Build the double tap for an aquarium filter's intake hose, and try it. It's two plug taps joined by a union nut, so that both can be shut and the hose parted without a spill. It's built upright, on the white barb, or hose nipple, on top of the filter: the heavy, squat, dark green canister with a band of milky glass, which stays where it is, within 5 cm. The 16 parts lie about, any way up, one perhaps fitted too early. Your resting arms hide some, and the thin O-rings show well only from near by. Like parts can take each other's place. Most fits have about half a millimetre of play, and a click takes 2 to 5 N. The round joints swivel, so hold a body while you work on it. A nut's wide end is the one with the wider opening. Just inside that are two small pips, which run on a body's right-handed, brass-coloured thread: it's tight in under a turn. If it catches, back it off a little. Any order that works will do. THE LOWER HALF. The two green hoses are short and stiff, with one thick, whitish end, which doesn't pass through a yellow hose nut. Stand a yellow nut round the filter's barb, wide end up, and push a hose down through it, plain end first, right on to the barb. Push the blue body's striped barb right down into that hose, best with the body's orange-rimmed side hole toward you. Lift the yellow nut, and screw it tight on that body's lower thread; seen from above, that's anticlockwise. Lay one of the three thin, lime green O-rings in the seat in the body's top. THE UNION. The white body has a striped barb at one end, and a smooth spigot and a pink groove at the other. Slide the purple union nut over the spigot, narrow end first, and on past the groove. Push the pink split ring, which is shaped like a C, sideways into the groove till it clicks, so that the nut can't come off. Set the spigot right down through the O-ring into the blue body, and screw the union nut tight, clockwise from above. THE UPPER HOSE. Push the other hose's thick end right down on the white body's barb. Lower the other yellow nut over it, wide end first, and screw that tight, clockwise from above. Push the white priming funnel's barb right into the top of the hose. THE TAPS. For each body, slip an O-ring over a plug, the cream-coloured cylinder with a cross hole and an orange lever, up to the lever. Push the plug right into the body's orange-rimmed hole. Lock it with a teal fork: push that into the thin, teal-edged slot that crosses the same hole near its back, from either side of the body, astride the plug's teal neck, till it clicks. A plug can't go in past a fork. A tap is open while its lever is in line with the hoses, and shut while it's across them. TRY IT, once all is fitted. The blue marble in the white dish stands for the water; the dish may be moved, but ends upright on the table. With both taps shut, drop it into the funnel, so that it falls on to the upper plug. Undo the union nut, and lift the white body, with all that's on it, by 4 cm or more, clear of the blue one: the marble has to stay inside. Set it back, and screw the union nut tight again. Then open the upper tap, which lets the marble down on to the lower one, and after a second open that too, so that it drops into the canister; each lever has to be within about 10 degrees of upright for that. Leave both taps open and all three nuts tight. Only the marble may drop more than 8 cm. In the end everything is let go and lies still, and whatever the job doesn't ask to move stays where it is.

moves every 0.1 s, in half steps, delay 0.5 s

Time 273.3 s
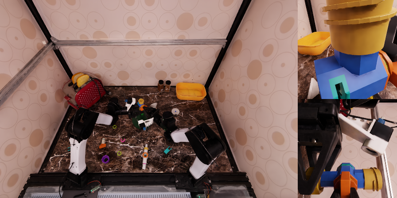C550 R492671376428501569499400501009 L492683382599503514514500401035

R505496510503504499491 L510500478503512499490
R505496510 L510500478503512499490
R505496510 L510500478503512499490
R506496508 L510500478504512499490
R506496508 L510500478504512499490
R506496508 L510500478504512499490
R506496508 L510500478504512499490
R506496508 L510500478504512499490
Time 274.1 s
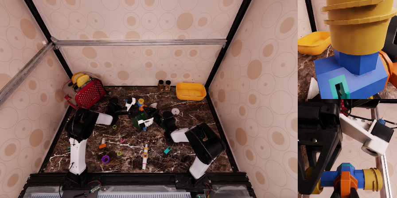C550 R492671376428501569498400500009 L492683382599503514514500401035

R506496508 L510500478504512499490
R506496508 L510500478504512499490
R506496508 L510500478504512499490
R504500501500500500491 L502500494502504501490
R502502494499498502491 L493502508500498500490
R502504494 L494502506500498500514
R502502494 L494502506500498500514
R502502494 L494500506500498500511
R499502491 L490488516505496498500
R499502491 L492486516505496498500
R499502491 L492486516505496498500
R499502491 L493484514505496498500
R500502494 L493484514505496498500
